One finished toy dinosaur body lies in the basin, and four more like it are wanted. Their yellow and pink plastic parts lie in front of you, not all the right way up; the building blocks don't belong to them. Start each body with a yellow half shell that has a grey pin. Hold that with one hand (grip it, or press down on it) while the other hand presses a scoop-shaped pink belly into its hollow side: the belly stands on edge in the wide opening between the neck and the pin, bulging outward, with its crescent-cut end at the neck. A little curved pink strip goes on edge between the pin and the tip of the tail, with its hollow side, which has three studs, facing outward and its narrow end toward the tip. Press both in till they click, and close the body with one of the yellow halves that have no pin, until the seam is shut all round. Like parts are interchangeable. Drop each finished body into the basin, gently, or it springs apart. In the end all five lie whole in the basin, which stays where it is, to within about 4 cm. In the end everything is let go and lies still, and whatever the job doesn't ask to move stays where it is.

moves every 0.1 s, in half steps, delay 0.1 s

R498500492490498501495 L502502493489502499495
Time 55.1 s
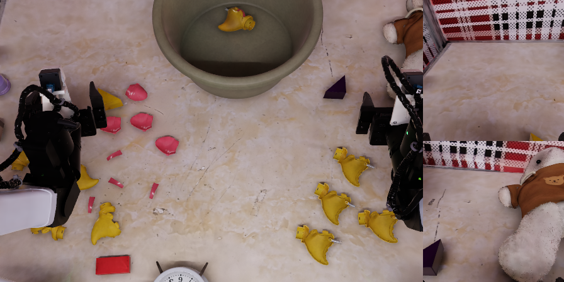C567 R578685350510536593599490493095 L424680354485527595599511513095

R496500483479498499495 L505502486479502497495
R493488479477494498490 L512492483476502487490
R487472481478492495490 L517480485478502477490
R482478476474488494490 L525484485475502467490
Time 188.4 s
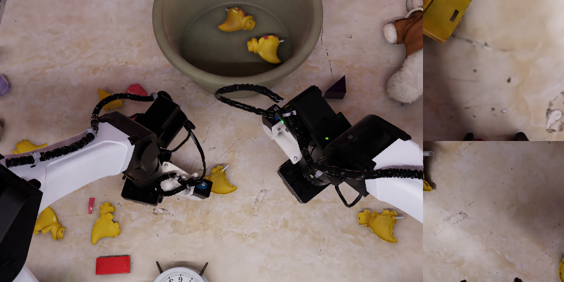C567 R530684312487597520580499561035 L464708313498600498476497403031

L498504492496500501495
L498504492496500501505
L498504492
L498504492
L498504492
L498504492
L498504492
L498504492
L498504492
R512476489493506498500 L512472505505494495500
R522454480489514497500 L524438521512488489500
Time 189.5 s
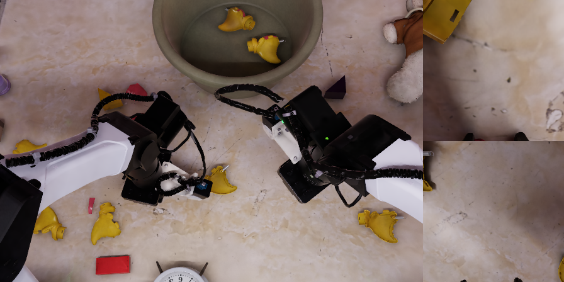C567 R530684312487597519580499560035 L464708313498600498476497403031

R559458473483536496500 L566412531528474472500
R593476466481554497500 L608384543548462453500
R622508453476564494500 L636388548555456439500
R630534443473566492500 L643406551551452432500
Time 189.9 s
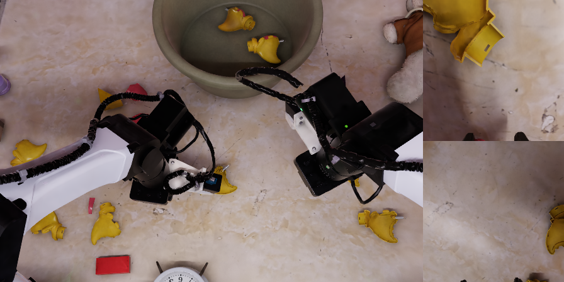C567 R539679311491598516590501544035 L472701314507599508485509402031

R625550440471562493500 L632436547538452431500
R618554444471558493500 L628446548534454430500
R595546451476548496500 L628444550531458428500
R574538457481538497500 L629438554529462427500
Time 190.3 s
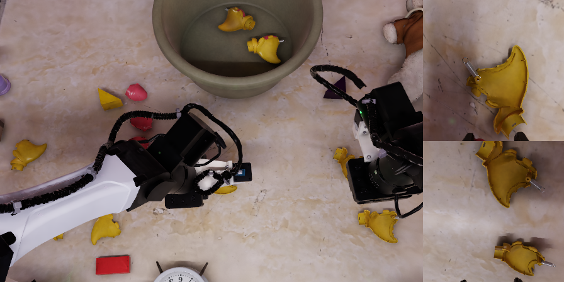C567 R561686305499600505600500509035 L489697315528593525507524403031

R539522467489520499500 L627440555525466426500
R515508480494508500500 L620446552523468426500
R501500487 L616448549519472427500
R499498490 L615444547517474428500
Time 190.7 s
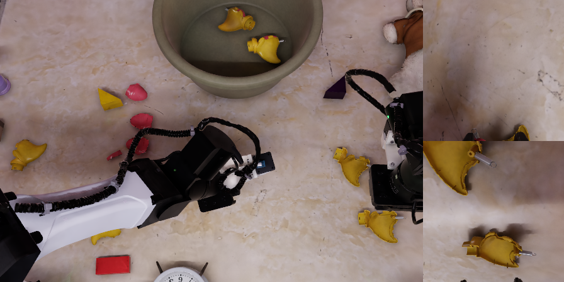C567 R568690301501600499600499496035 L504698317547581535526525407031

R499498490 L613438548516476426500
R499498490 L610436544514478424500
R499498490 L605440542512482425500
R499500490 L602440538510484425500
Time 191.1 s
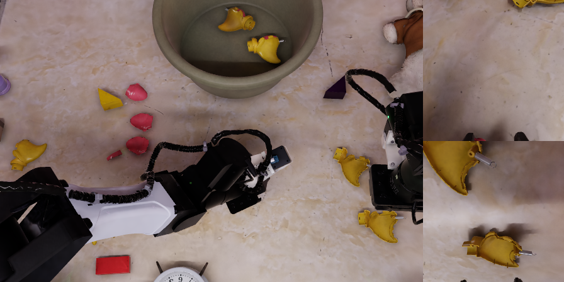C567 R568690301501600500600499496035 L517701319561568541540518410031

R500502492 L595448534507486428500
R499502494 L592454530505488431500
R499502496 L586458530506492441500
L584460532507494447500
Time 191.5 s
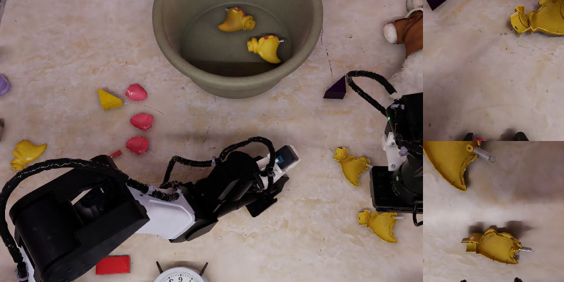C567 R568690300501600499600499496035 L525707320570556544549507413031

R500500500 L500500500500500500500
L500500500500500500500
L475490490499502511500
L478490493499502511500
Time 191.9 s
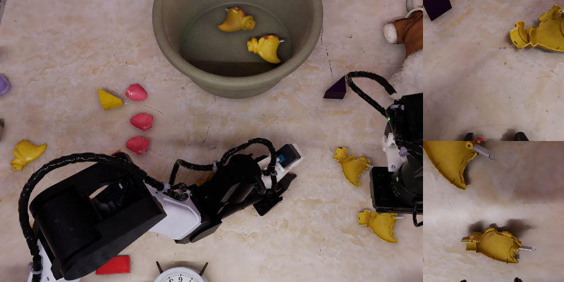C567 R568690300501600498600499496035 L528708321573551545550504414031

L484494496500500506500
L492494500
L494492500
L492492502
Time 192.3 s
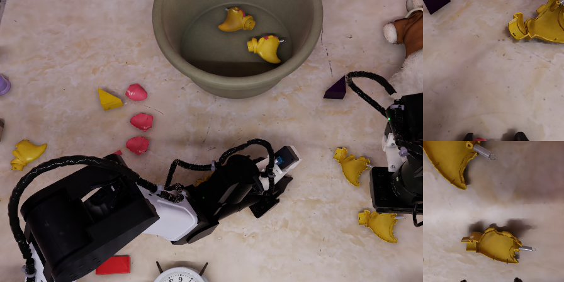C567 R568690300501600498600499496035 L527708320572554544550505413031

L497488503
L501482504500500500500
L513478509502500493500
L524474513503498487500
L535474518506498482500
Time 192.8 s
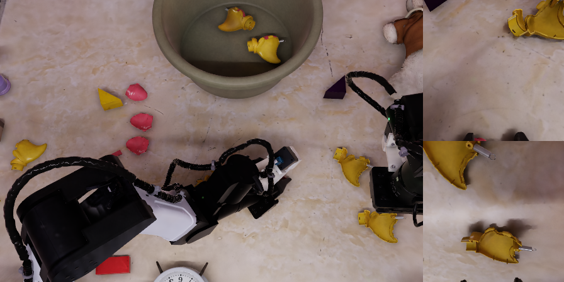C567 R568690300501600498600499496035 L526708320571555544549505413031

L545474524506498476500
L550476529507496471500
L552480526507496471500
L545486522506498474500
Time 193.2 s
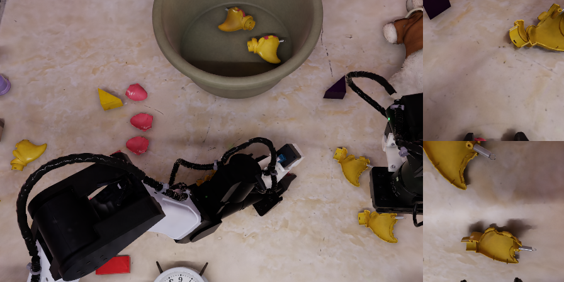C567 R568690300501600498600499496035 L529708322574550545550503414031

L539492517505498478500
L530496511504498483500
L523498509503498487500
L518502506502500491500
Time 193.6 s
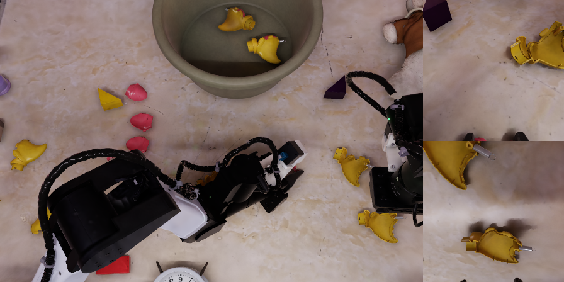C567 R568690300501600498600499496035 L532708324577544546551501414031

L516506506500500494500
L516506504
L514506505
L513506503
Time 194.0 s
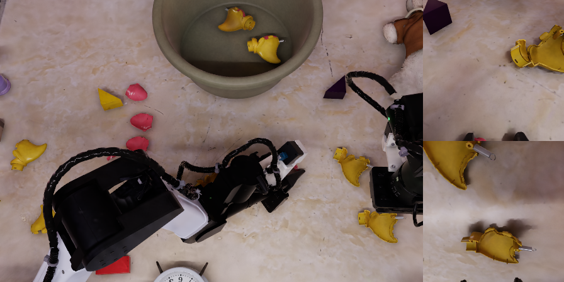C567 R568690300501600498600499496035 L533708324578542547552500414031

L513504503
L513506503
L513506503
L509506504
L504504501
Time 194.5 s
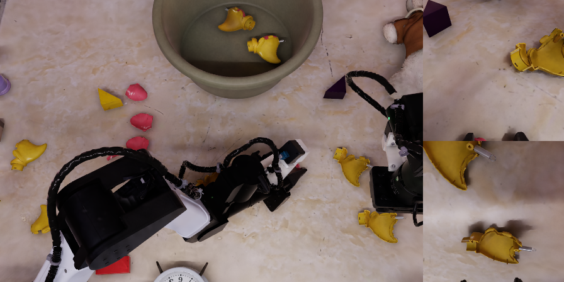C567 R568690300501600499600499496035 L534708325578541547552500414031

L504506499
L502506500
L501504498
L500506498
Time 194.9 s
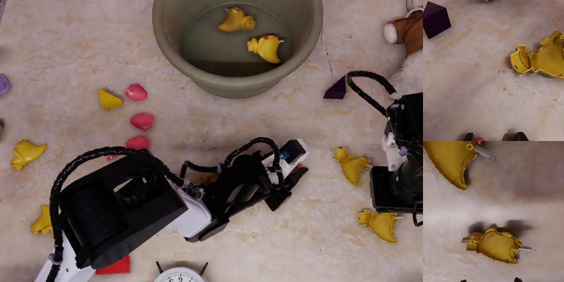C567 R568690300501600498600499496035 L535708325578541547552500414031

L500504498
L500504498498500500514
L500504498498500500514
L500506498498500500509
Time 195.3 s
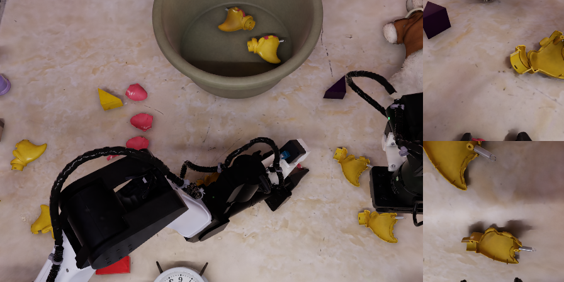C567 R568690300501600498600499496035 L535708325578541547551500414039

L498506499
L498504499
L498504499
L477506489493496514500
L456506480486492526500
L430490466479488532500
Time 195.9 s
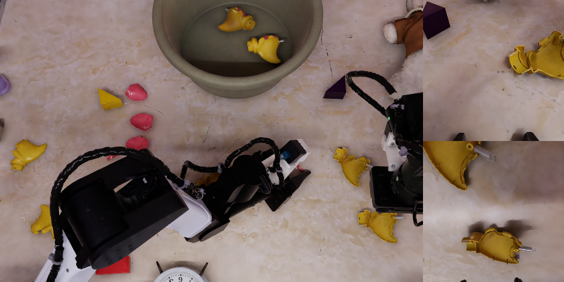C567 R568690300501600498600499496035 L535708324578542547551500414044

L406476456477486533500
L400468461479482530500
L407456474481480523500
L416448486484478518500
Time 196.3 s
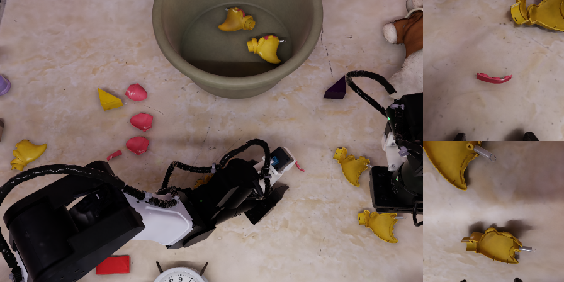C567 R568690300501600498600499496035 L522708316566562542555498417044

L420442493487476514500
L419444498489476513500
L415450499487476514500
L412454504487474514500
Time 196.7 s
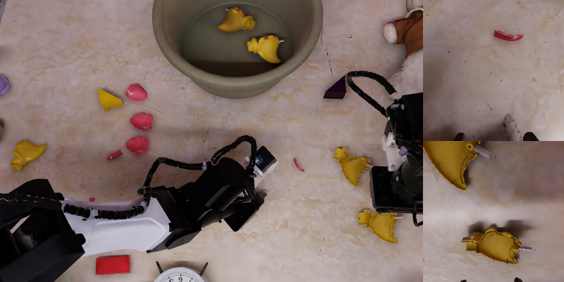C567 R568690300501600498600499496035 L511703311555573540561497421044

L409454506486474512500
L411456506486474512500
L411456506484474512500
L413456505484474512500
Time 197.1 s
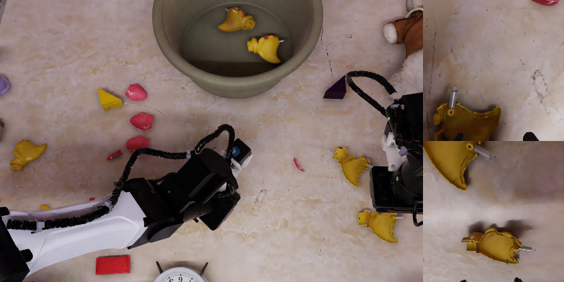C567 R568690300501600498600499496035 L497700310543583536570495429044

L416452509484474510500
L419446512484472508500
L419444514482472509500
L417446513480472509500
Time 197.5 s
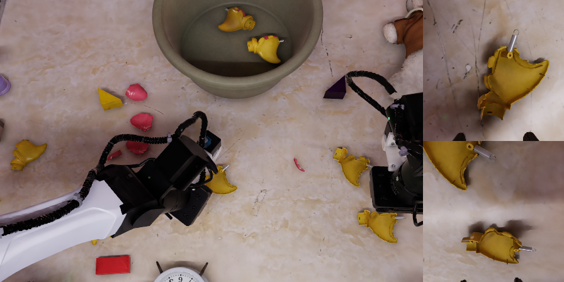C567 R568690300501600498600499496035 L482698309527592529579496439044

L414450511478472510500
L408454513476470512500
L407454515474468513500
L404460520470466514500
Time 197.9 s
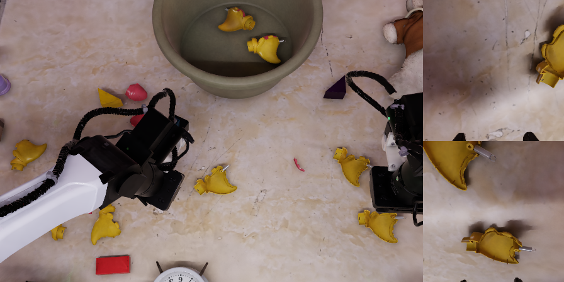C567 R568690300501600498600499496035 L468694311514597518588496453044

L403470522467466517500
L413480549470464514500
L428482576478464510500
L468496609491472504500
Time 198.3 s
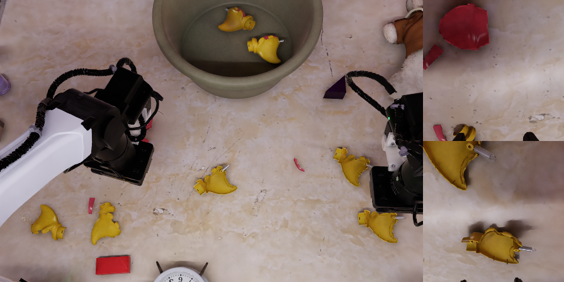C567 R568690300501600498600499496035 L454692318503600502597497474044

L499510628500480500500
L514514589502490500500
L510510547504494499500
L500492516506496499500
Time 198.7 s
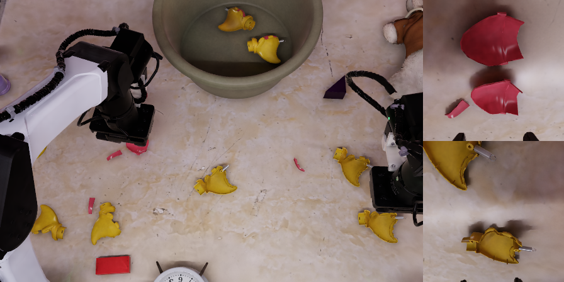C567 R568690300501600498600499496035 L454697333500600495599499483044

L498482515508496498500
L498482515510496498500
L498482515510496498500
L498482517510496498500
L498482517510496498500
L500482515510498498500
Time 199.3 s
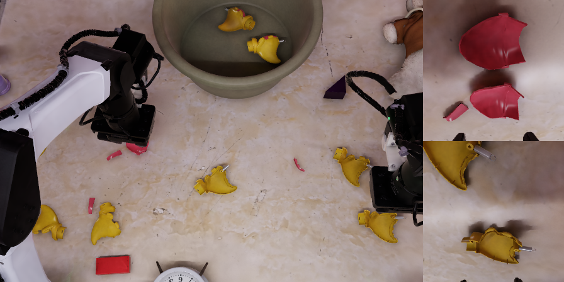C567 R568690300501600498600499496035 L454697333500600494599499484044

L500482515510498498500
L500482515510498498500
L499482513508498498500
L501486510506500499500
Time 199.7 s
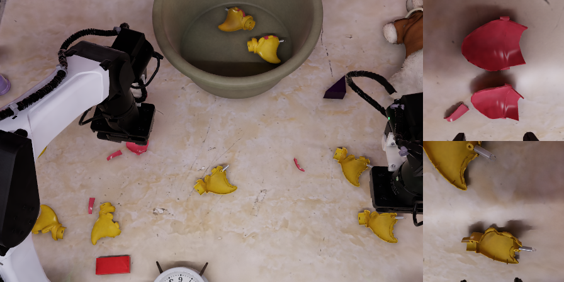C567 R568690300501600498600499496035 L453697334500600495599499485044

L501492506
hold
hold
hold
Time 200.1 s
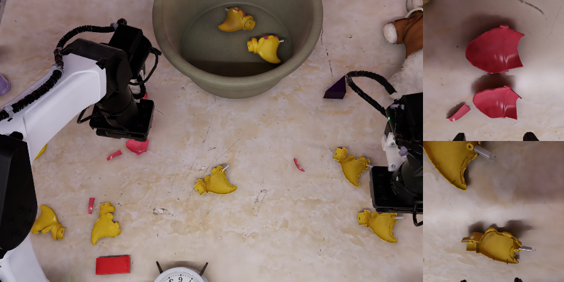C567 R568690300501600498600499496035 L454695335501600497599498485044

L500504500500518498516
L500508500500534498516
L502512500500548498508
L501516496500556498500
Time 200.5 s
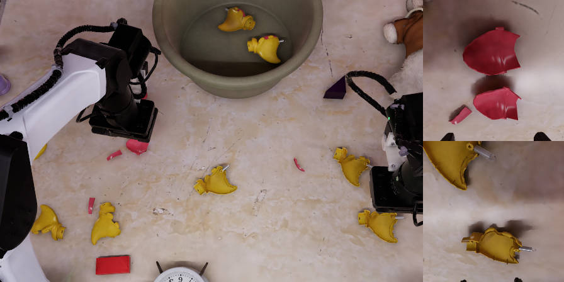C567 R568690300501600498600499496035 L454695336501600498597498477059

L500530494498544499500
L499542490496530499500
L498548490496516499500
L498552490496510499500
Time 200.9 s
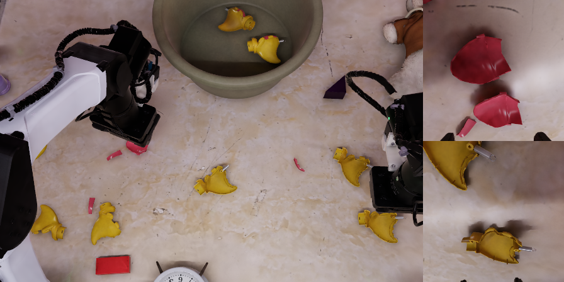C567 R568690300501600498600499496035 L454697337502600499591498460059

L498552490494506500500
L499552490494504500500
L501548489492504500500
L499548486490502501500
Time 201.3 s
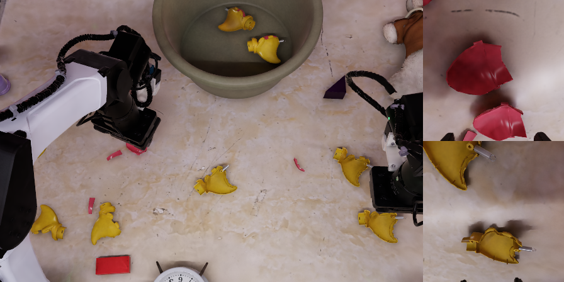C567 R568690300501600498600499496035 L454700337503600501591498458059

L498542484490502501500
L498538482488502503500
L498536482488502503500
L498534482488502503500
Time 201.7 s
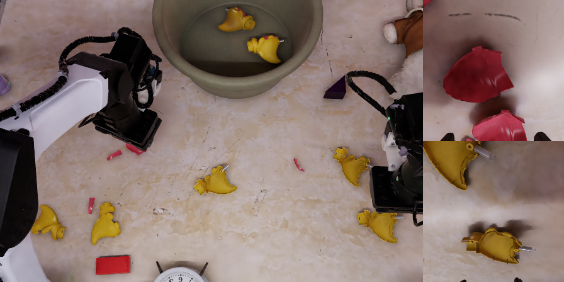C567 R568690300501600498600499496035 L454702338503600502591498458059

L498534482488502503500
L498528484490502501500
L499516488494502500500
L500506494
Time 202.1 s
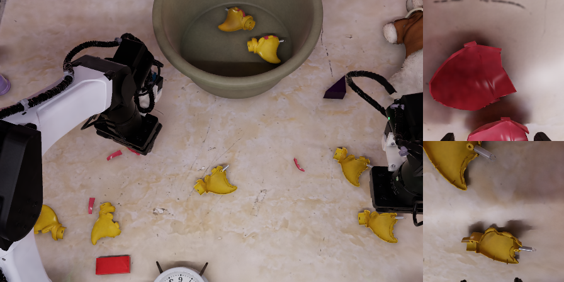C567 R568690300501600498600499496035 L453705336502600498590497457059

hold
hold
L500498500500500500495
L500498500500500500495
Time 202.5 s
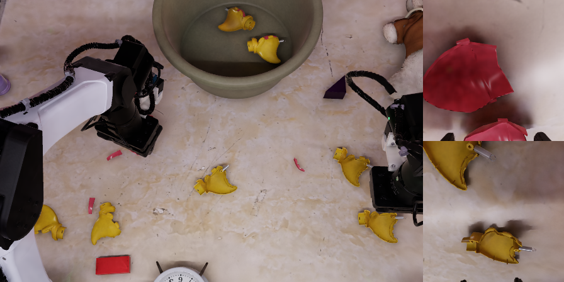C567 R568690300501600498600499496035 L454706335502600497590497457059

L498498500500500500490
L500498500500500500490
L500498500500500500490
L500498500500500500490
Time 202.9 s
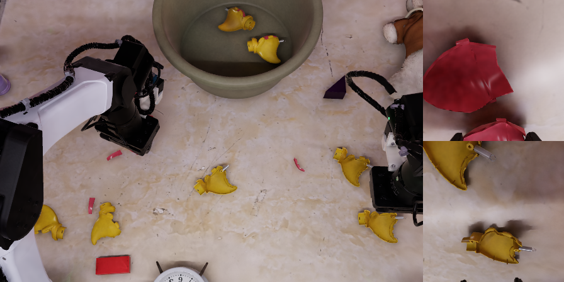C567 R568690300501600498600499496035 L454706335502600497590497457047

L498498500500500500491
L500498500500500500495
L500498500500500500495
L500500500500500500495
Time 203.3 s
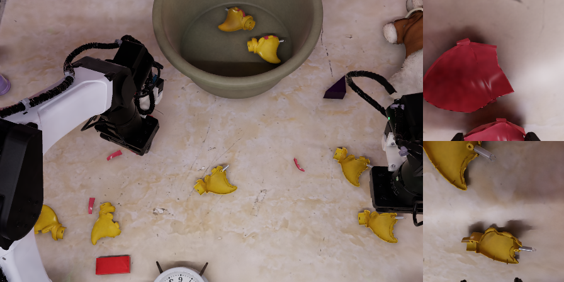C567 R568690300501600498600499496035 L454706335502600497590497457046

L500498500500500500505
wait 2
L481478474498502500500
L463458450497502503500
L476444411497514503500
L500434393500524500500
